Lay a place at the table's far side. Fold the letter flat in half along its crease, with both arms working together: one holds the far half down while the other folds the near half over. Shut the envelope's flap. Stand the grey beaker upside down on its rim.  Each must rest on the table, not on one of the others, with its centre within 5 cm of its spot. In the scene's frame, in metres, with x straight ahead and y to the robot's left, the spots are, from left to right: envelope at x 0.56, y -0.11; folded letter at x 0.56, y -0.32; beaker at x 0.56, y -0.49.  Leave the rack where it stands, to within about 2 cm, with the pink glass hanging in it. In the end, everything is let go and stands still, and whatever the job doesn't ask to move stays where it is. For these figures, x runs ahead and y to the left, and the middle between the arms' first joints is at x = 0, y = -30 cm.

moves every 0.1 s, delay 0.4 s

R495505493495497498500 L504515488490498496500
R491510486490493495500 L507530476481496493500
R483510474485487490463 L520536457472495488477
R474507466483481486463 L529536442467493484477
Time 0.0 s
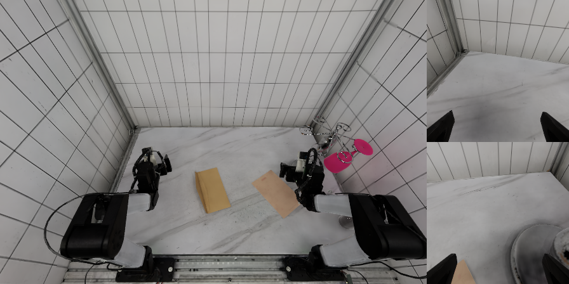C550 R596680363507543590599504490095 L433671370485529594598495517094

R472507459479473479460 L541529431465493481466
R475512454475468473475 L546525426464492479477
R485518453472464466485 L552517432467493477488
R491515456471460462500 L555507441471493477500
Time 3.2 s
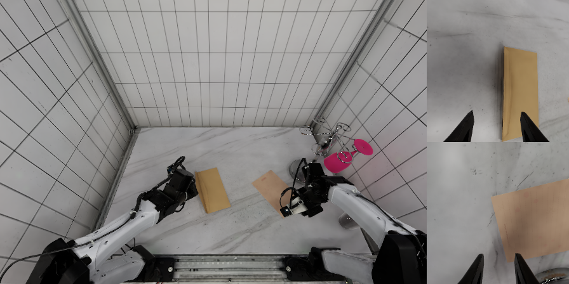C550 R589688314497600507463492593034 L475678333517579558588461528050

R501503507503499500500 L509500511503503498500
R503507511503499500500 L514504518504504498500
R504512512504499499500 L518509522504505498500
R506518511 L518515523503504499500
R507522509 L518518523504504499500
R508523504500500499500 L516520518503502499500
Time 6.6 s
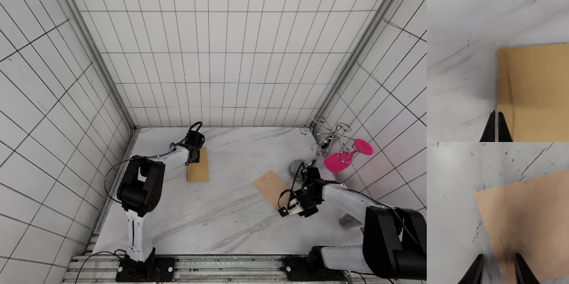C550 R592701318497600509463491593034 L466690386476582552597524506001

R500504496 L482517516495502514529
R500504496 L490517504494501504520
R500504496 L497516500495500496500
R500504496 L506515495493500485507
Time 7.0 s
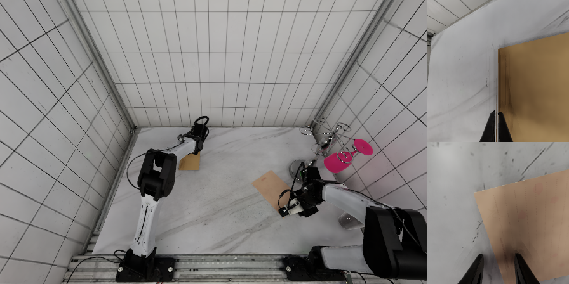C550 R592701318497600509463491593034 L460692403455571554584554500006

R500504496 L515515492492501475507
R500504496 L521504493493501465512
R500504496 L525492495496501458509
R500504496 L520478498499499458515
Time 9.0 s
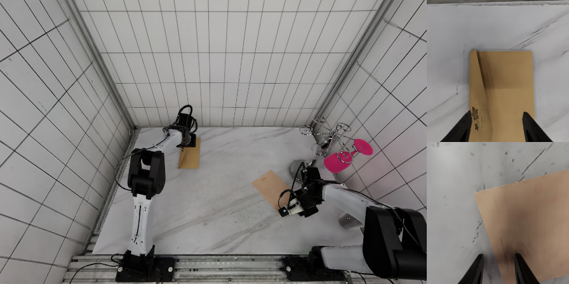C550 R592701318497600509463491593034 L466688405501587549600500499054

R500504496
R500504496
R500504496
R500504496
R500504496
R500504496
R500504496
R500504495 L505501502502500498500
R500504495 L509500503504501496500
R500503495 L513505501505501493500
R500503495 L515506500505502490500
R500502495 L514510500504502489500
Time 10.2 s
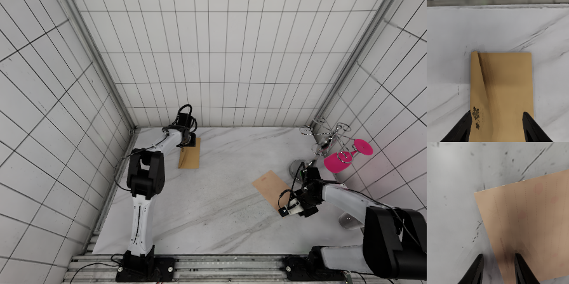C550 R592701318497600509463491593034 L466687405501586550600500499054

R500501494 L512514500504502488500
R500500495 L509516500502501491500
R500500494 L503517500501500494500
R500499495 L500512503501499497500
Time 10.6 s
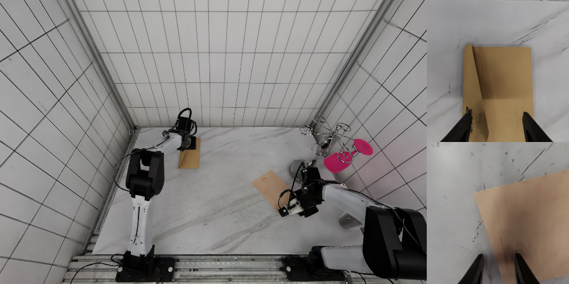C550 R592701318497600509463491593034 L468692403505586551600495499054

R500498494 L498514502
R500498495 L497516499498499500500
R500497495 L497517497497500500500
R500496495 L497511496496500500500
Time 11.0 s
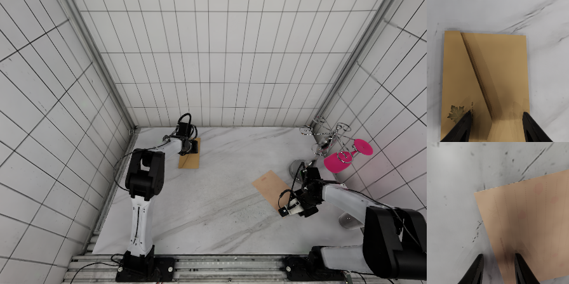C550 R592701318497600509463491593034 L470697402512585551599487498054

R500496496 L496509494495500501500
R500496497 L496502492494500501500
R500496499 L496495491493500501500
R499496500 L496481494495500501500
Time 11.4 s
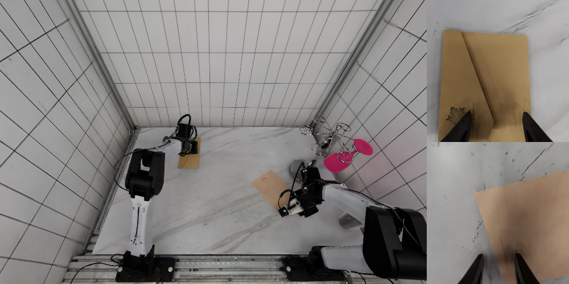C550 R592701317497600509463491592034 L470698402512585552599487498054

R499496501 L496467498498500500500
R498496502 L505453502504502499500
R498496503 L514444504509505498500
R498496503 L535447497513510498496
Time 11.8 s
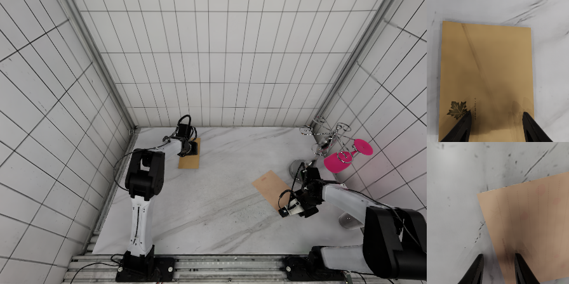C550 R592701317497600508463491593034 L470699399512587548599488498054

R498496504 L553454489515515498500
R498496504 L577472472515522499492
R498496504 L590486461514525500495
R498496504 L593496456513526500493
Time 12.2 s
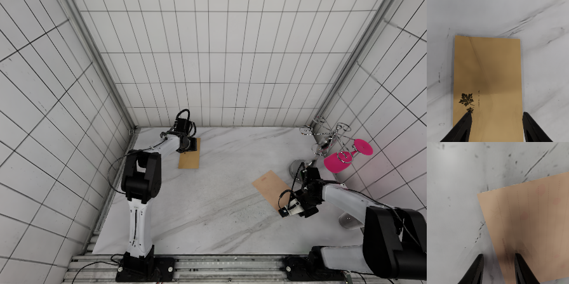C550 R592701317496600508463492593034 L470687399513585551599487497054

R498496504 L591497457513525500495
R499497503 L589497458514525499492
R500498501 L588498458515525499495
L587503457515525499493
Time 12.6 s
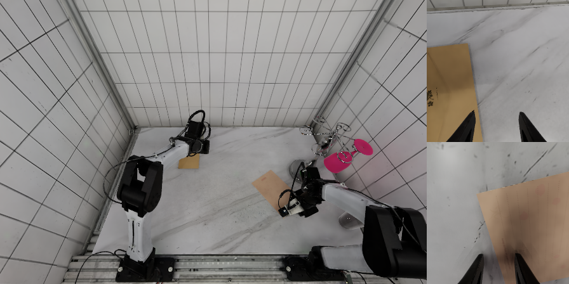C550 R592701317496600507463492592034 L493679388526578557596486475045

L587508456515524500495
L584515457514523500493
L581527457511522502495
L566537465508518503495
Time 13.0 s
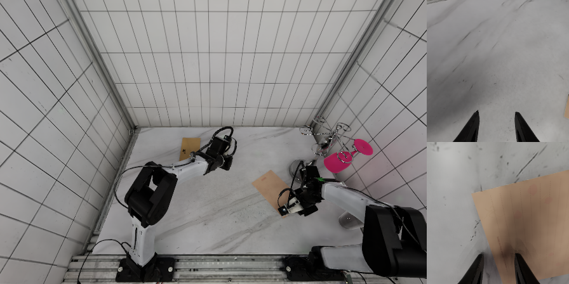C550 R591700318496600507463492593034 L522682370543573553584489448036

L555534474507515502500
L537526489507509500500
L525521498506505499500
L514521504504502499500
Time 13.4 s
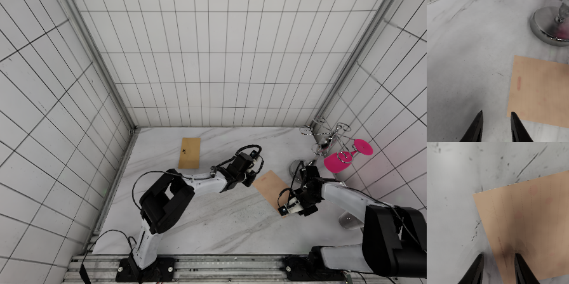C550 R591700318496600507464492593034 L548685352558567547567494426028

L509523504
L506523505
L504523503502500502500
L502523502
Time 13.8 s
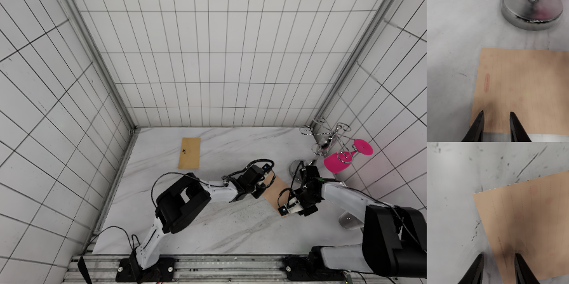C550 R591700318496600507464492593034 L558693345562566543559497419026

L501524501501500503500
L500523501500500503500
L500522500500501504500
L499521500500501504500
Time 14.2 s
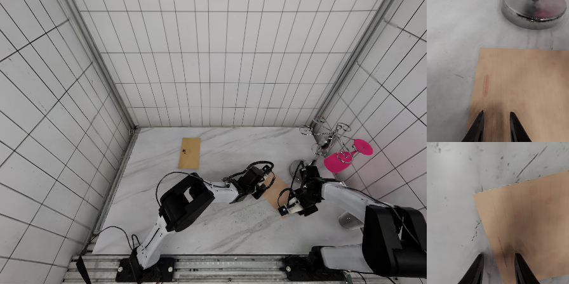C550 R591700318496600507464492593034 L559696346563565544559497419026

L500520500500501503500
L500519500500501503500
L500519499500501503500
L501519499500501503500
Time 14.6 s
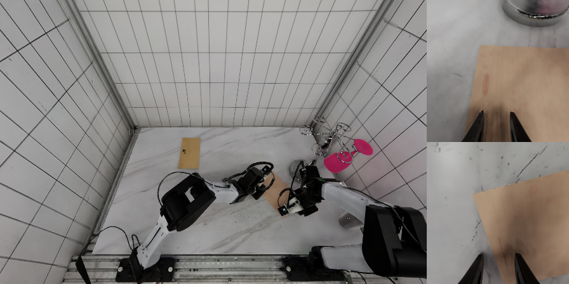C550 R591700318497600507464492593034 L559698346562565544559498419026

L500517499
L500509501
L498509499
L498509499498499503500
L497509498498499503500
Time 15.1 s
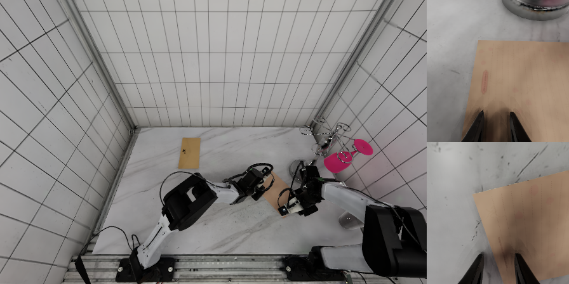C550 R591700318497600507464492593034 L560700346562565544558499419026

L496508498498499503500
L495508496498500503500
L495508496498500503500
L495508496498500503500
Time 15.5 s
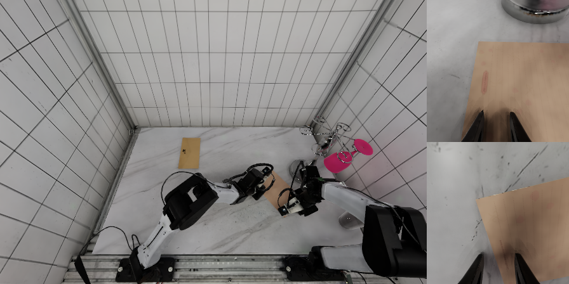C550 R591700318497600507464492593034 L561700347563564545558499419026

L495508496498500503500
L496508497498500503500
L496507497
R499500502 L496507497
R499500503 L496506497
R499502504501500500500 L497506497
R499504504 L497506497
R499507502 L496506497
R499509500 L497506497
R498509499 L497506497
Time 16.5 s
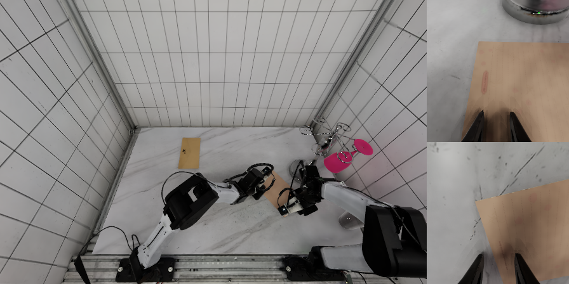C550 R591700319497600508463491593034 L561700347563564545559500419026

R498509498498502500500 L497506497
R497508499497502500500 L497506497
R495507500497502500500 L497506497
R494504503 L497506497
